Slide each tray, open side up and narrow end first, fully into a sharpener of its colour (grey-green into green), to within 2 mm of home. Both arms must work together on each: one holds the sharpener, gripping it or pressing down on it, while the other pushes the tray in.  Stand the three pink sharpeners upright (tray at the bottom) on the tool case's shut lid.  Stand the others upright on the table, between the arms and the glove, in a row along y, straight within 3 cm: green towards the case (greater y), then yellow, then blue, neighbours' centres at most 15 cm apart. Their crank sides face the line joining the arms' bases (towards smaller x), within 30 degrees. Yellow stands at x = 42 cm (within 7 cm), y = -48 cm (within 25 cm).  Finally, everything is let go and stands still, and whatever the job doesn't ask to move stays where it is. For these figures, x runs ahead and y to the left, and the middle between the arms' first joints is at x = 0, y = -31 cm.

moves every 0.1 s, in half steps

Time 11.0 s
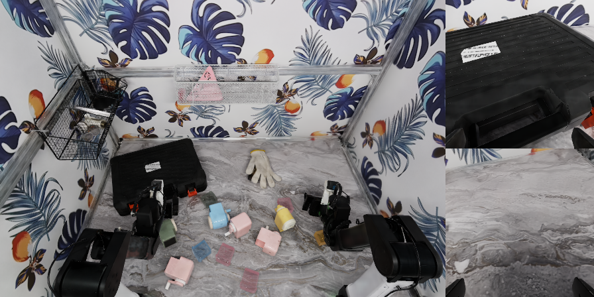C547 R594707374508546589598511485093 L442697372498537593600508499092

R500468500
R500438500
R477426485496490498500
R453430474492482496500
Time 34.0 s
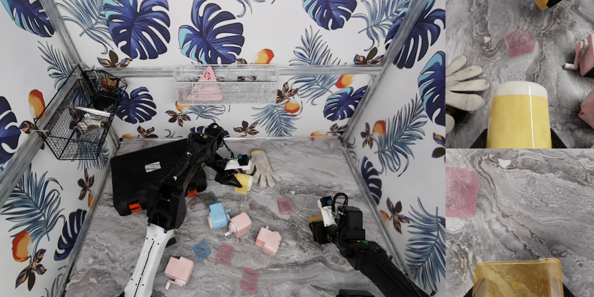C547 R586707346492576564599499513057 L519689380573565479472501404046

R501484602512546499490 L498504490
R503480608514548499490 L500496494
R501480606516546499490 L500496496
R501482604514546499490 L500494496
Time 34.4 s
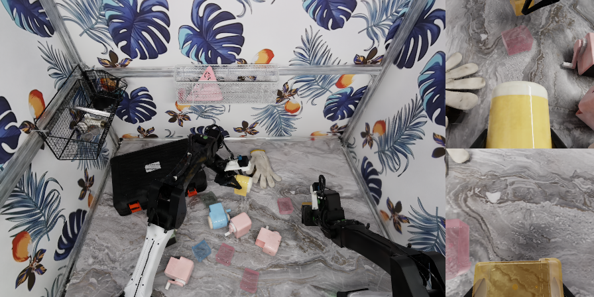C547 R583707360505576565600498495057 L519690379573565478472499404046

R499486598512546499490 L500494498
R499490594510544498490 L500492498
R498494592510544498490 L502490500
R500502588508544498490 L502488500
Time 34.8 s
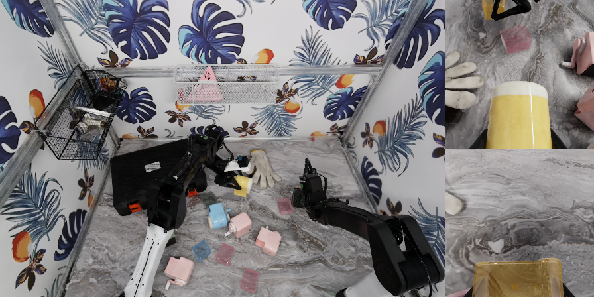C547 R579706376516573566597499477057 L519691379572565477472498404046

R500506580504544496490 L502488500
R500514574500544496490 L502488500
R501518566498540496490 L502490500
R506522550498536496490 L502490500
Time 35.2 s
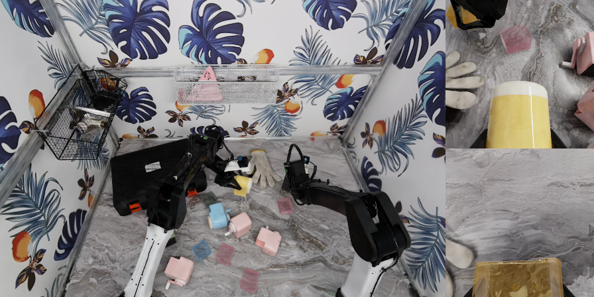C547 R576706391527572564592501461057 L519691379572565477472498404046

R513538523496526494490 L502490500
R516548503494518494490 L502490500
R516550497494512494490 L502490500
R514546499496508494490 L502490500
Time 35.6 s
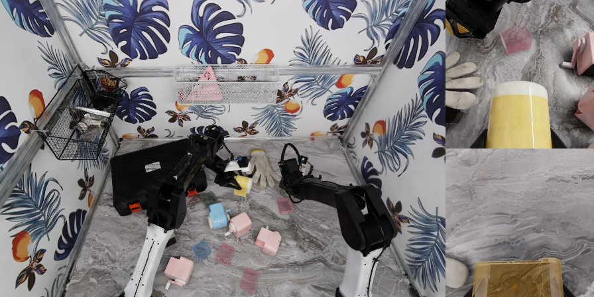C547 R576711393532573560589499454057 L519691379573565477472498404046

R512538501500506494490 L500490500
R510530502502506494490 L500490500
R510530500500506494490 L500492500
R512534495498504494490
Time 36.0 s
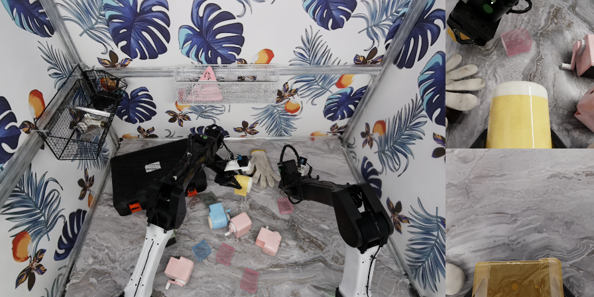C547 R576713393533573561588500453057 L519689379573565478472499404046

R510532494498504494490
R512530495498504494490
R512526493498504494508
R512524491498504494500
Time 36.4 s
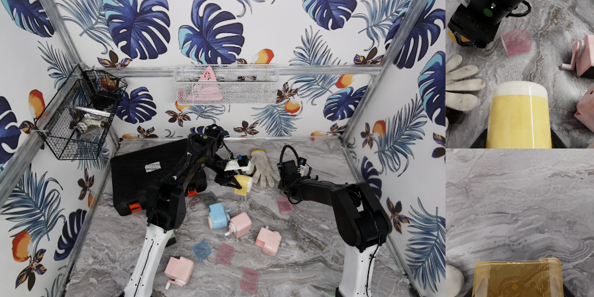C547 R576714394532572561588500453057 L519689379573565478471499404046

R512520491496504494514
R512518491496504494508
R512516491496504494521
R512514491496504494516
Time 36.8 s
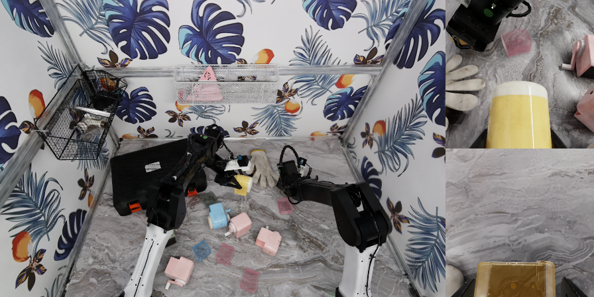C547 R576714394532572561588500453078 L519689379573565478471499404046

R512514491496504494510
R512514491496504494500
R512514491496504494500
R512514491496504494500
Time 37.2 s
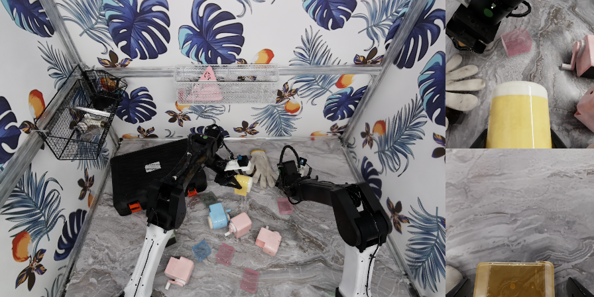C547 R576714394533572561588500452083 L519689379573565478471499404046

R510514492496502494500
R508514492496502496500
R506514492
R504514492
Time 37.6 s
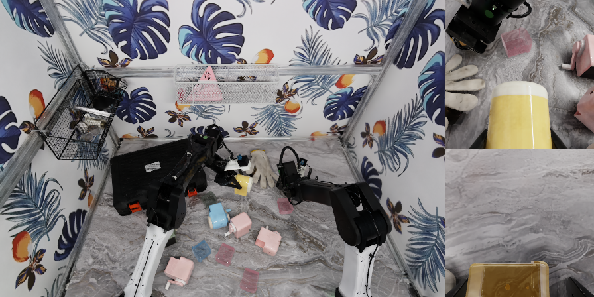C547 R577714393535572560587498451083 L519689379573565478471499404046

R502510496
hold
hold
hold
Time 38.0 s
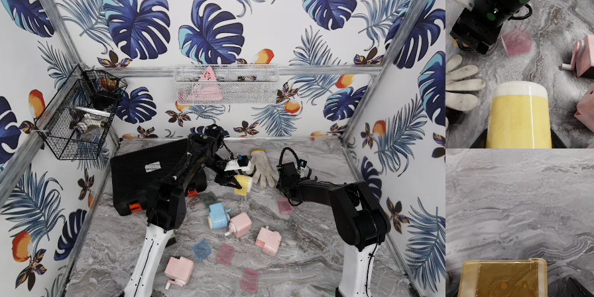C547 R577716392535572559587497451083 L519689379573565478471499404046

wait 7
R491470486
R481442471
R482424461502488500500
R484410461508476502500
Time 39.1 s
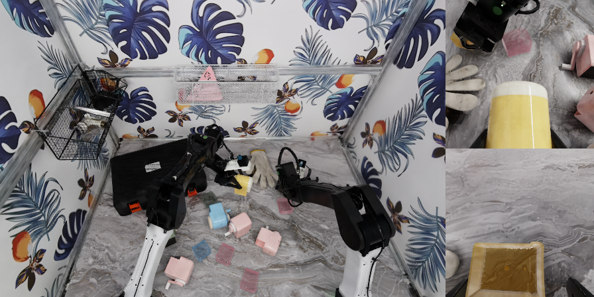C547 R576711389534573560589496454083 L519689379573565478471499404046

R499432474510464502500
R503462488508454504500
R506482502508448504500
R504484508510444506500
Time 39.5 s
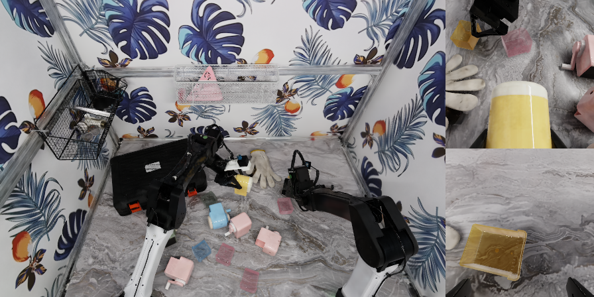C547 R579709384523574564595497470083 L519689379573565478471499404046

R495472514516440507500
R489462519520436509500
R487458519522434509494
R485460519522434507494
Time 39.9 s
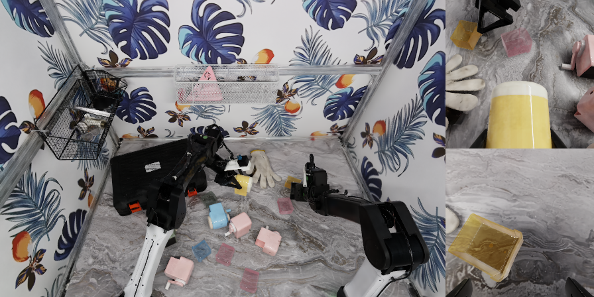C547 R582710384504573568600500494079 L519689379573565478471499404046

R485462513522434507494
R483462511520434507500
R486462509520432507500
R484466507520432507500
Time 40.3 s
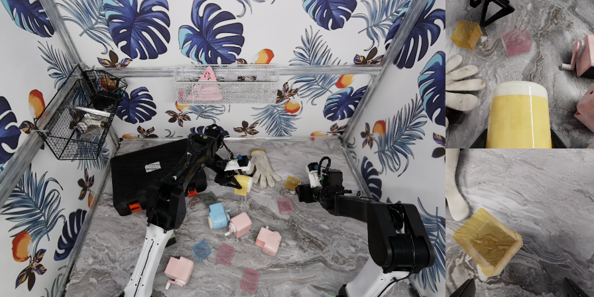C547 R585709384484570569598503520076 L519689379573565478471499404046

R484468505520432507500
R484472507518432507500
R486478503516432507500
R486484497514432509500
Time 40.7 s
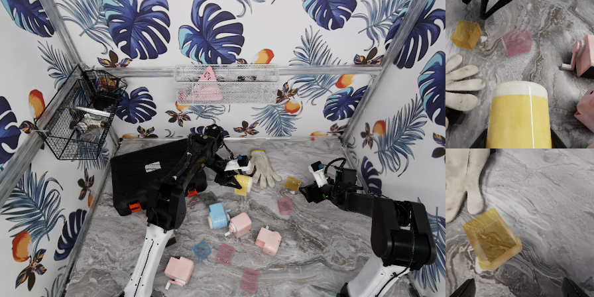C547 R587707386467566567591502542076 L519689379573565478471499404046

R484486491512432509500
R485488487510432508500
R481486487508448508500
R481486483508448510500
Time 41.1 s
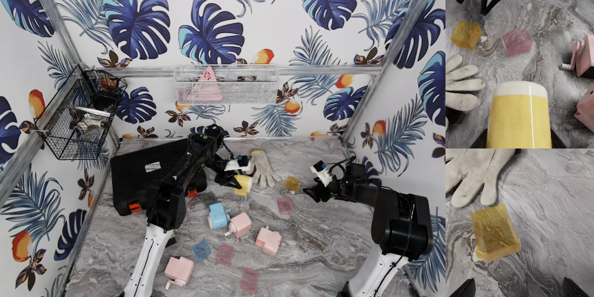C547 R590708386449564558575500566076 L519689379573565478471499404046

R483488479505448512500
R487488483505456512500
R489488479505456512500
R487488475503452514500
